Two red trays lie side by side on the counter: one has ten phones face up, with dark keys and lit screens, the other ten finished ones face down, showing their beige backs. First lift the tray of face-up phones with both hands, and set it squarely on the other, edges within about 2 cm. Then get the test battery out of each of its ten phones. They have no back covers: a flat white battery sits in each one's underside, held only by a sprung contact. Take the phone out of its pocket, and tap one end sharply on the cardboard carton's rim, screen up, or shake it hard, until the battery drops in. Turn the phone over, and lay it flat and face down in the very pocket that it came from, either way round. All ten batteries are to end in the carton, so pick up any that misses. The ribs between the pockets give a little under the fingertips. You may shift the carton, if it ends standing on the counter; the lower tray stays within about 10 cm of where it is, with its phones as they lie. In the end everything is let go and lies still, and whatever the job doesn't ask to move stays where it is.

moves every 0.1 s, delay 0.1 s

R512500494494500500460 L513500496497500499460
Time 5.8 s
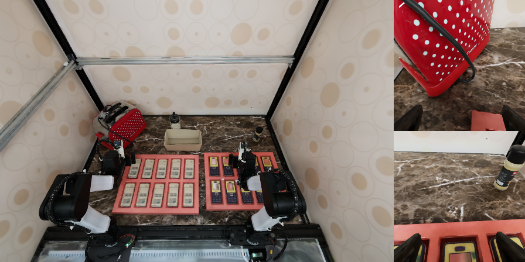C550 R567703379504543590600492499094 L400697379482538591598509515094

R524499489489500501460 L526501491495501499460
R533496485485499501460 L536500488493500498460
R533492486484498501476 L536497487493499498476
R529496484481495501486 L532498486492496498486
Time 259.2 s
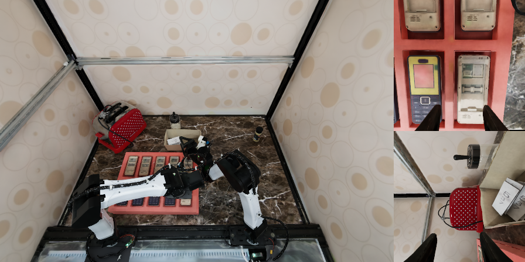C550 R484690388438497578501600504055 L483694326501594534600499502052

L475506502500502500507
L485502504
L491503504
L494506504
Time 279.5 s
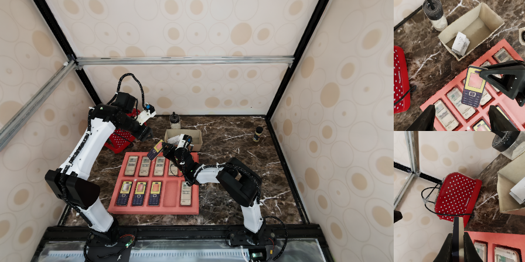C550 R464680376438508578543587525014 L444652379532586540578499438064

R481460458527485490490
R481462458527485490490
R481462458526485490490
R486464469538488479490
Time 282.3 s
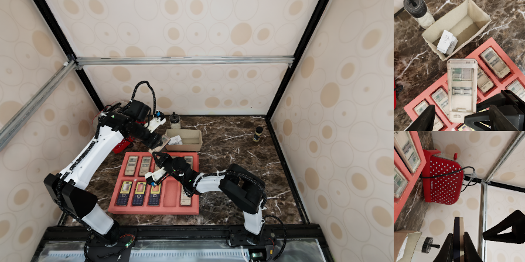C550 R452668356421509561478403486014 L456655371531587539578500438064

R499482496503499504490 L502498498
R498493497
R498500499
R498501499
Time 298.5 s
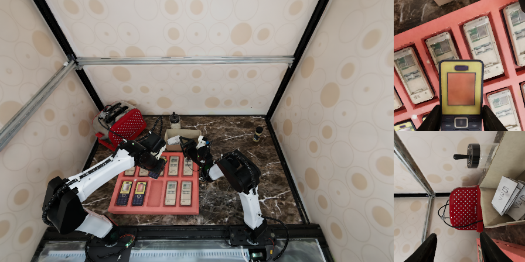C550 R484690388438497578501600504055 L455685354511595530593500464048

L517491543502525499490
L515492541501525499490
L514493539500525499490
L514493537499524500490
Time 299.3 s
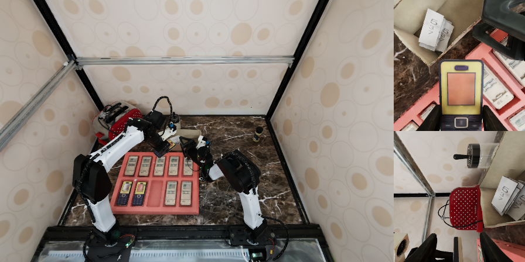C550 R484690388438497578501600504055 L461681377521594526574502433048

R485500488500496500500 L505500501499502498490
R486501489500496500500 L506499501
R488502490500497500500 L505500502
R489502490500497500500 L504500502
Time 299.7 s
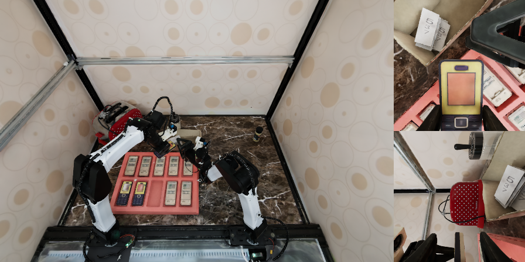C550 R480690385435497576500600505055 L462681376523594525572501431048

R488502490500497500500 L502501501
R489503491500497499500
R490503491499497499500
R490504491499497499500
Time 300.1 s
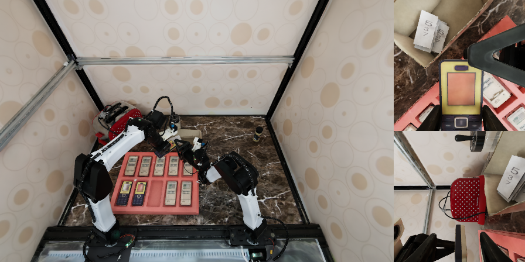C550 R477689383433496574500600505055 L462681377523594524572500431048

R491503492
R493504494
R495503496
R496504497
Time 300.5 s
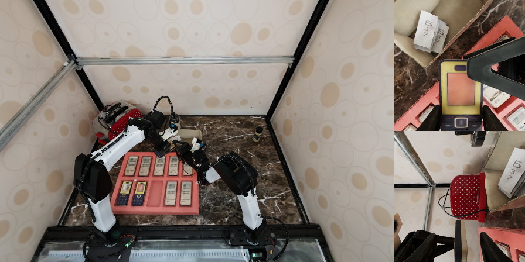C550 R476689382432496573500600505055 L462681377523594524572500431048

R496504497
R496504497
R497504497
R498504498
R499503500
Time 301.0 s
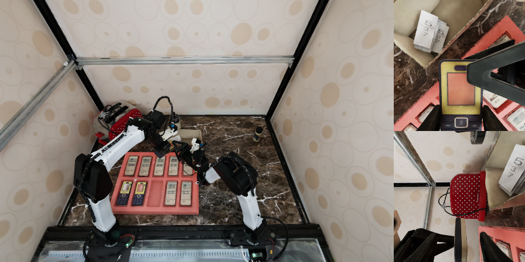C550 R475689381431496573500600505055 L462681377523594524572500431048

R500503500
R500503500
hold
hold
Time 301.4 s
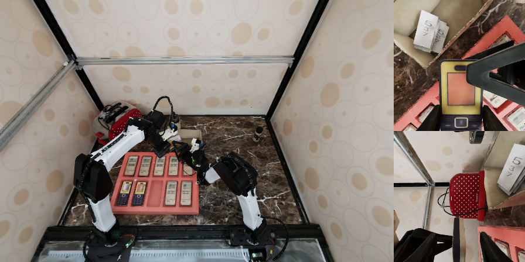C550 R475690381431497573500600505055 L462681377523594524572500431048

hold
hold
R500500500500500500460
R500501500500500500460
R500500500500500500463
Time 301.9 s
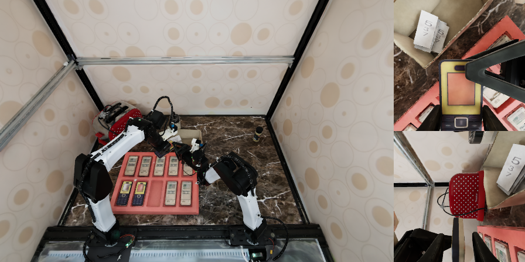C550 R475690381431497573501600504026 L462681377523594524572500431048

R500501500500500500484
R500500500500500500486
R500500500500500500486
R500500500500500500486
L500500500500500501517
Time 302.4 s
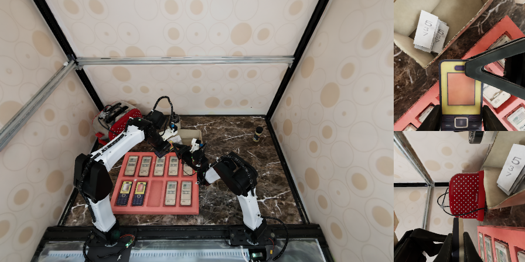C550 R475690381431497573501600505014 L462681377523594524572500431048

L500500500500500501517
L500500500500500500512
L499502500
R500498500 L499503499
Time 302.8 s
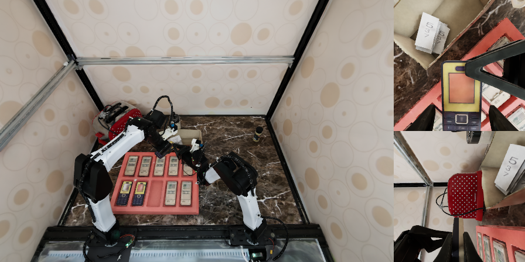C550 R475691381431498573501600504014 L462680377524594525572500431064

R500497500 L499503499
R500497500 L499488499
R500498500 L499473499
R500497500 L500464499
R500498500 L488463498501499499500
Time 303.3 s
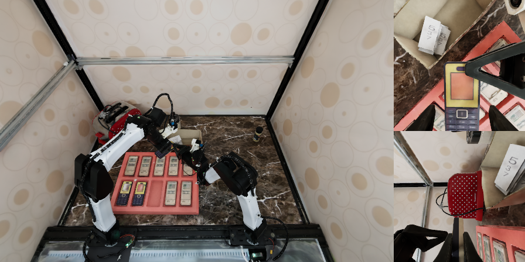C550 R475691381431498573501600504014 L463675378524593526572501431064

R500498500 L476470495501497498500
L474481494500497498500
R502499511498504500490 L472471496504497495500
R503501523495507500490 L474461496508498493500
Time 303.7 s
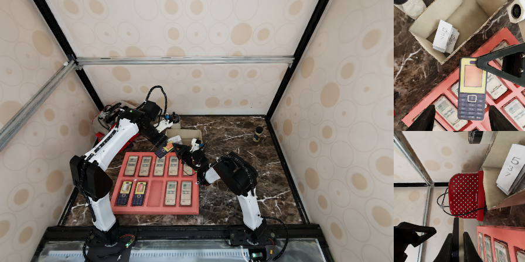C550 R475690381431497573501600504014 L457669380524593528575500434064

R503501525494508500490 L479463495508499493500
R504502532491510500490 L477462496508499493500
R507508536488512499490 L476463497508499492500
R508512533488511498490 L480468498507499493500
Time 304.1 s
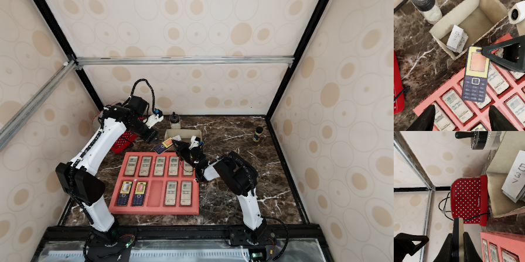C550 R474688386435498576500600502014 L449659380527590535578500438064

R509516536487512498490 L489474497506500495500
R509521539485513498490 L499480495505503496500
R507522531487511498490 L503485494504503497500
R509523531487511498490 L502487494503503498500
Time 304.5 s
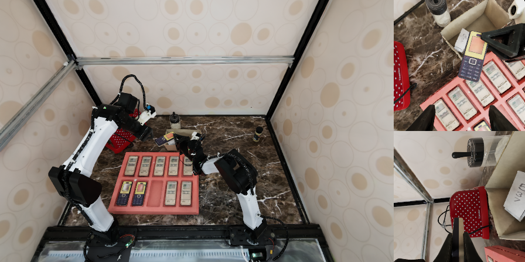C550 R475687395443504582500600495014 L444655381529587539580500440064

R509523528488510498490 L502487495503503498500
R508521530488510498490 L502487495503503498500
R508518523490508498490 L502488496503502498500
R508517520491508498490 L501491497503501499500
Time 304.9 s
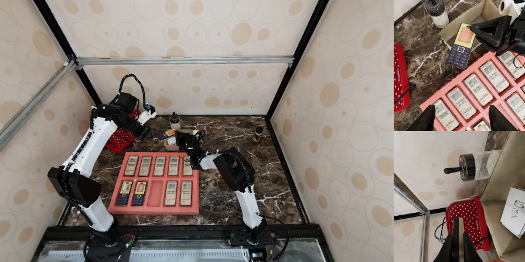C550 R476690401449511586500599487014 L444654380531587539579499439064

R506517518492507499490 L501495499
R506517518492507499490 L500500500
R506516518492507499490 L500503502
R507515517493507499490 L500503502
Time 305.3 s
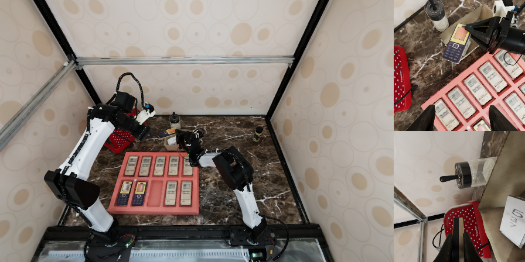C550 R477691405453515587500599483014 L444651379532586541579500439064

R507513517493506499490 L500503502
R507514516494506499490 L500503501
R507513514494505499490 L500503501
R506513511495505499490 L500502501
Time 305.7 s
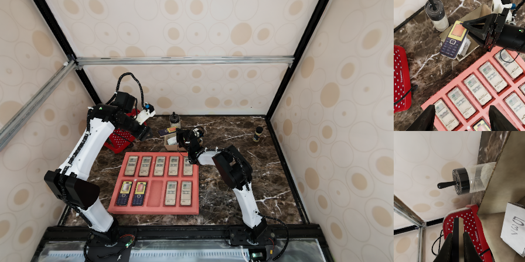C550 R477692408456518588500598480014 L444651379532586541579500439064

R505511509495504499490 L500503501
R504510508496503499490 L500502501
R504509508497503500490 L500502501
R504509507507498479490 L500502501
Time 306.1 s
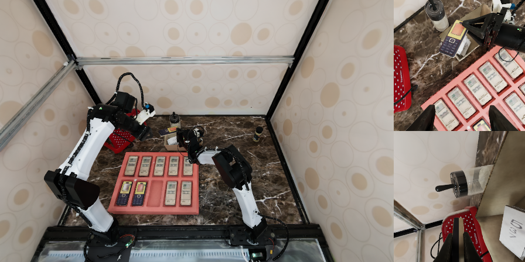C550 R477693408457519588500598478014 L444651379532586541579500439064

R504508506518492458490 L500502501
R503506504527487440490 L500502501
R502502503532484432490 L500502501
R501501502515493469490 L500502501
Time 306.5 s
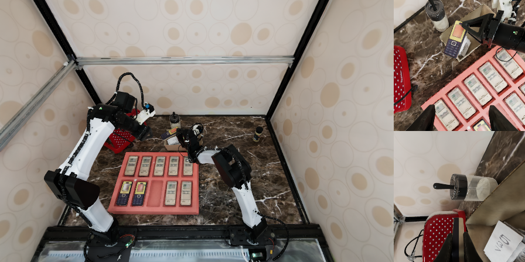C550 R479694410458520588535594495014 L444651379532586541579500439064

R501501502496503508490 L500502501
R505509501478511538490 L500502501
R505509501469516556490 L500502501
R504508501486507523490 L500502501
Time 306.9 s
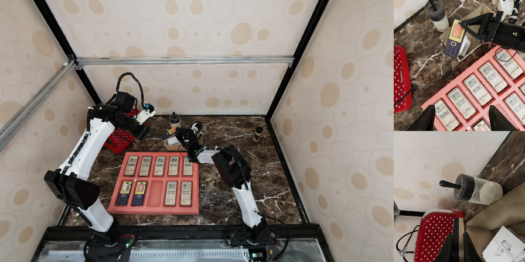C550 R479692410457519589531595495014 L444651379532585541579500439064

R503507501504498487490 L500502500
R503507501519490456490 L500502500
R503507501528486439490
R503506501512494472490
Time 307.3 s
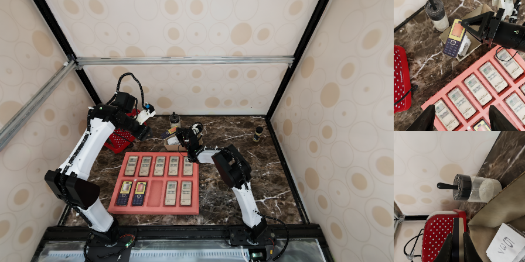C550 R479693411457519588536593497014 L444652379532586541579500439064

R503506501494503509490
R505510501477511538490
R504510501469515556490
R503508500485507524490
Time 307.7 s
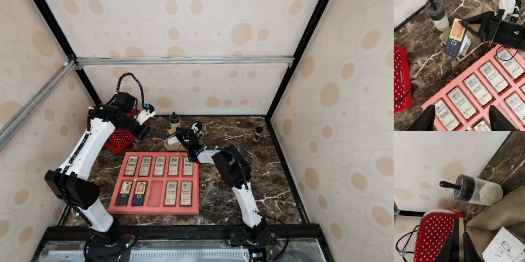C550 R479692411457519589532595495014 L444652379531586541579500439064

R503507500504498487490
R503507500520490456490
R503506500528486439490
R502506500512494472490
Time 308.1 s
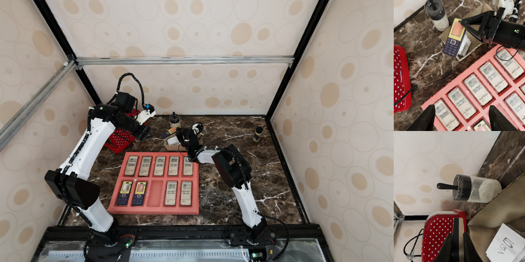C550 R479693411457519588536593498014 L444652379531586541579500439064

R502506500494504509490
R505510500477511539490
R504510500469515556490
R503509500485507524490
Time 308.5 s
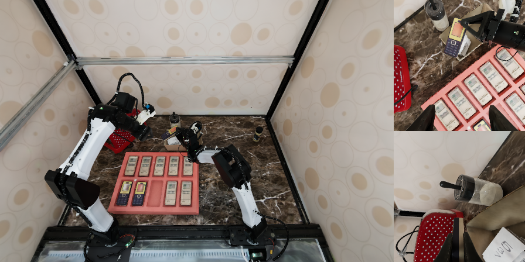C550 R479692411458518589532595495014 L444652379531586541579500439064

R503508500504498487490
R503508500519490456490
R503507500528486439490
R503508500511494472490
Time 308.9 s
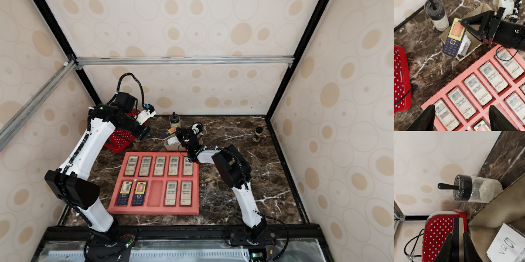C550 R479692411458519589536593498014 L444652379531586541579500439064

R503507500493503509490
R505510500477511539490
R504509500469515556490
R503508500486507524490
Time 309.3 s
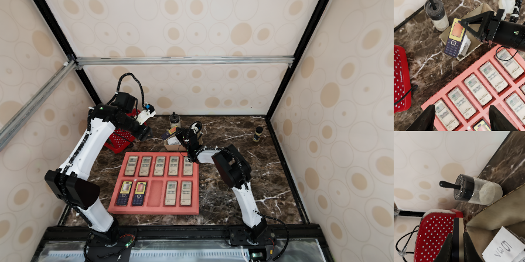C550 R479692411457519589532595495014 L444652379531586541579500439064

R503507500504498487490
R503508500519490455490
R503507500528486439490
R503507500512494472490
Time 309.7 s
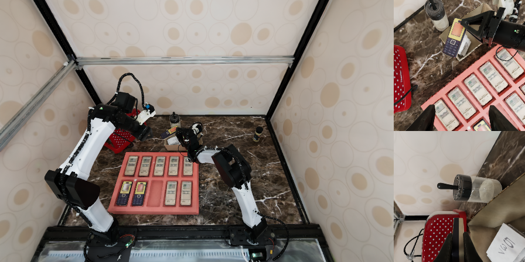C550 R479693411457519588536593497014 L444652379531586541579500439064

R503506500494503509490
R505510500477511538490
R505510500469515556490
R504509500475513545490
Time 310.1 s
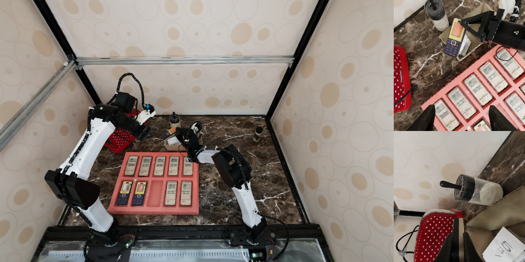C550 R479692411457519589532595495014 L444652379531586541579500439064

R503508500483509529490
R503508500491505514490
R503508500494503506490
R502507500496501503490
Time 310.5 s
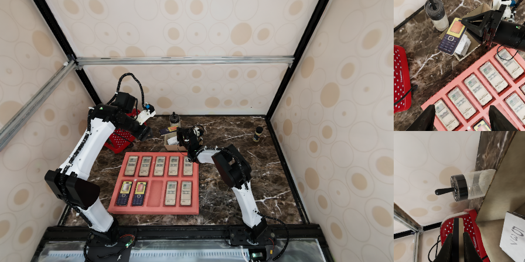C550 R478693410459520589502598479014 L444652379531586541579500439064

R502507500497501501490
R502506500
R502505500
R501504500
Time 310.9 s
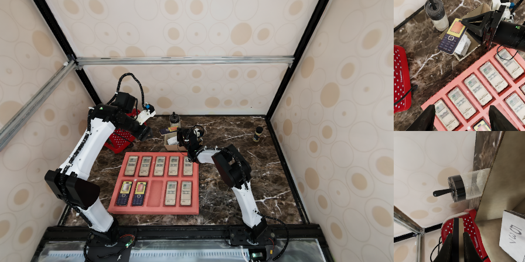C550 R478694410460522589499597476014 L444652379531586541579500439064

R501502500
hold
hold
hold
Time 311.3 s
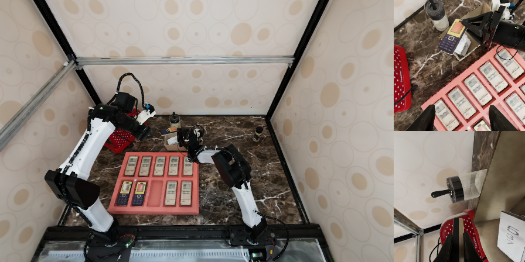C550 R478695410460522589499597475014 L444652379531586541579500439064

hold
R500500500511494479490
R500500499521489458490
R500500499529484441490
R500500499533482432490
R500500499515492469490
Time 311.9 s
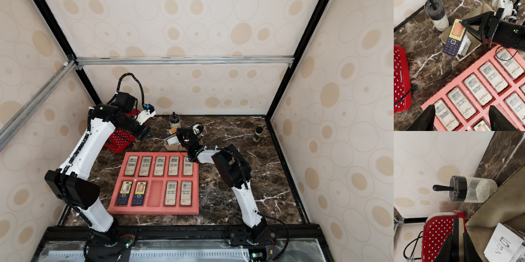C550 R480694411458521589535594495014 L444652379531586541579500439064

R500501499496502508490
R504509500477511538490
R504508500469515556490
R502505499486507524490
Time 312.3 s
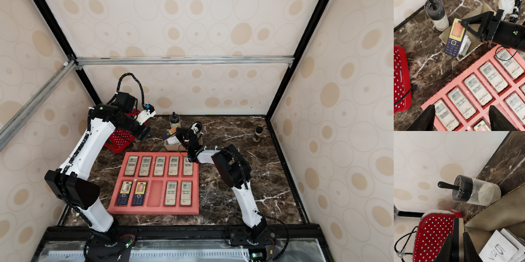C550 R479693411458519589532595495014 L444652379531586541579500439064

R501504499505497488490
R500503499520489457490
R500503499528485440490
R500503499512493473490
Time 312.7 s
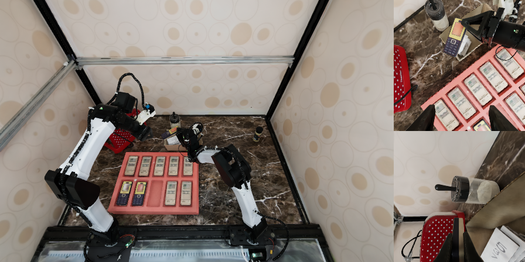C550 R480693411458520589537593497014 L444652379531586541579500439064

R500503499494502510490
R504510499477510538490
R503508499469515556490
R501506499486507524490
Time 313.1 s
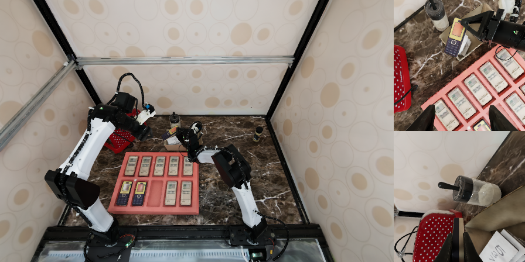C550 R479693411458519589532595495014 L444652379531586541579500439064

R500505498504497488490
R500504498519489457490
R499503498528485440490
R500504498512493472490
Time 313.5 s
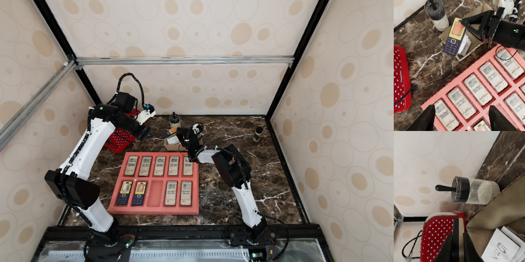C550 R480693411458519589537593497014 L444652379531586541579500439064

R500503498494502510490
R503510499477510538490
R502509499469514556490
R501506498475512545490
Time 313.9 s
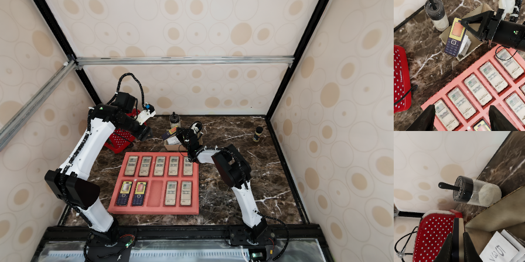C550 R479693411458519589532595495014 L444652379531586541579500439064

R501505498484508529490
R500504499491504515490
R500503499495502508490
R500503498497501504490
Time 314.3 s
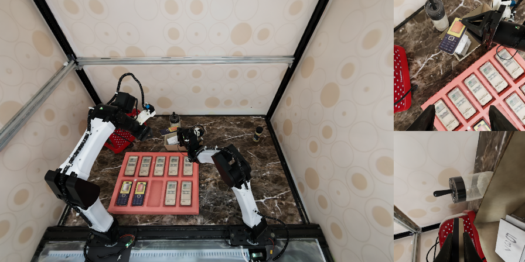C550 R479694410460521589503598478014 L444652379531586541579500439064

R500503498498500502490
R500503498
R500503499
R499502499
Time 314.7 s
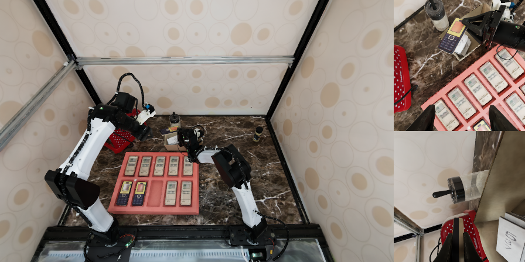C550 R478694410460522589499597476014 L444652379531586541579500439064

hold
hold
R495490489503498497490
R490480479506496495490
R488467472509494493490
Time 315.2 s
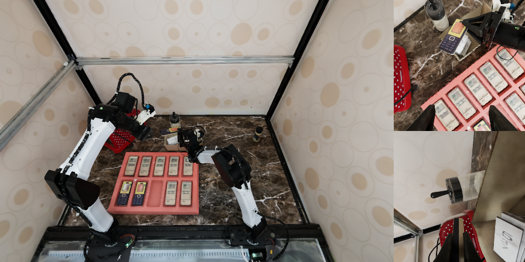C550 R479697409460524589501597475014 L444652379531586541579500439064

R487456478511495496490
R486441478514495497490
R487440476515495497490
R488443471515495495490
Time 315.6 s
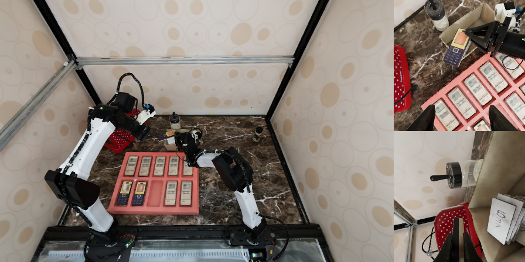C550 R475693402456522587509597480014 L444652379531586541579500439064

R490452478513496496490
R489453476514496496490
R489455472514496495490
R492461476512497496490
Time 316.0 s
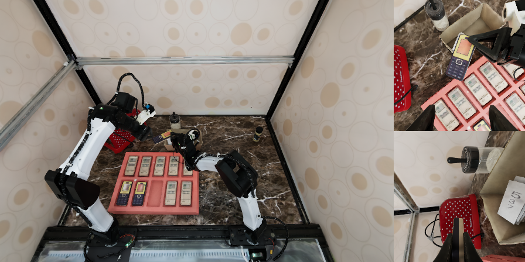C550 R472685394453518586516598488014 L444652379531586541579500439064

R489459476516494495490
R490459477520492493490
R490463473523490490490
R486462469525488489490
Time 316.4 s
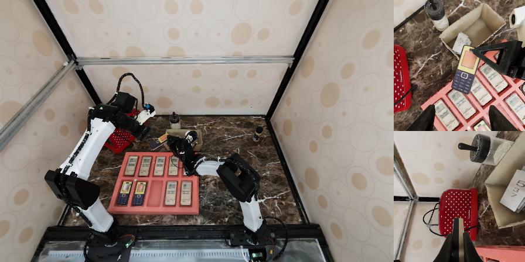C550 R469682387448515584526597499014 L444652379531586541579500439064

R483459465527487489490
R481456463528486489490
R481456461528486490490
R481457460528486490490
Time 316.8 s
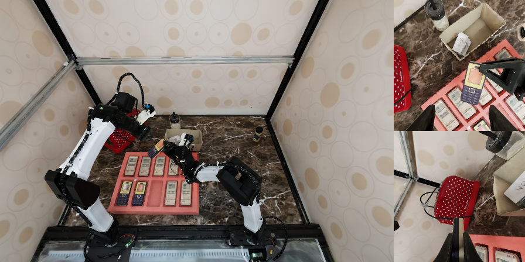C550 R466681378440510579540589520014 L444652379531586541579500439064

R482459460528486490490
R482460460527485490490
R482461460527485490490
R482461460527485490490
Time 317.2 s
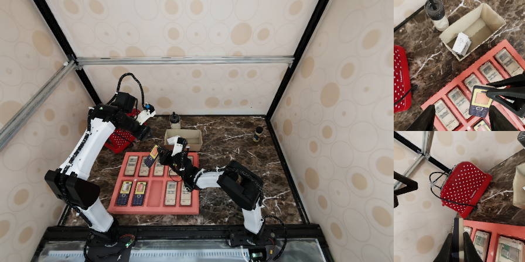C550 R460678368430504571548577543014 L444652379531586541579500439064

R488464470539489478490
R493467481551492467490
R498470491561495459490
R500472494567496455490
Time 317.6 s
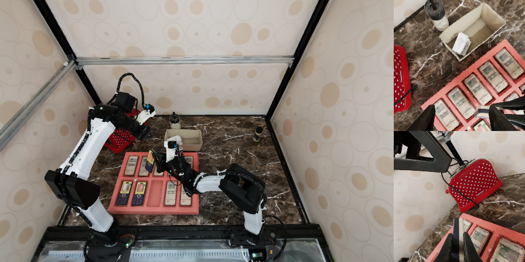C550 R457673361423502563558544569014 L444652379531586541579500439064

R500472495569497452490
R500472495570497451490
R500472495571497451490 L508501494
R500473495571497451490 L516502488
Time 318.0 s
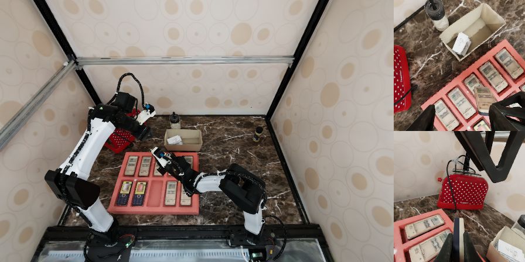C550 R456670361421504561556468576014 L444652379531586541579500439064

R501472495568497454490 L520502484
R501472495561497459490 L517497484
R500473495553497466490 L512492488503498499500
R500472495538497478490 L505491494503497499500
